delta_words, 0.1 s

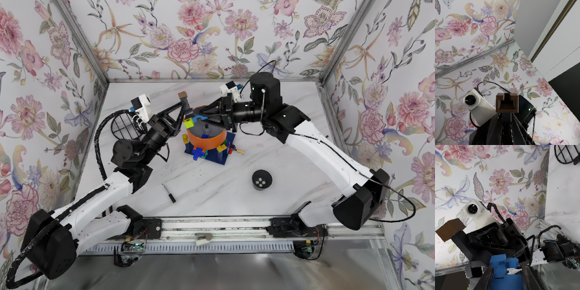R -35 532 403, -97 24 8, 23 97 -6, 27. L -97 499 412, 64 -48 60, -8 -82 -57, 7. Camera 903, 0 87 50, 100 0 0

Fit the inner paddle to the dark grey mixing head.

R right 6 down 32 near 2 tipnear 5 tipright 1 close 27 L right 8 down 34 away 11 tipnear 6 tipleft 4 close 7
